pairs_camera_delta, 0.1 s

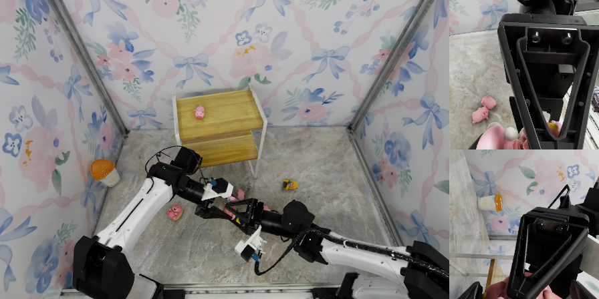R 17 181 691, -96 -20 20, -5 -60 -80, 70. L 16 170 700, 88 43 18, -26 77 -58, 57. Camera 907, -2 -61 -79

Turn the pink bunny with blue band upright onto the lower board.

R: position x=-1 y=-1 z=+0 rotation rx=-0.1 ry=+0.1 rz=-0.2 grip=-8 | L: position x=+0 y=+0 z=+0 grip=-4
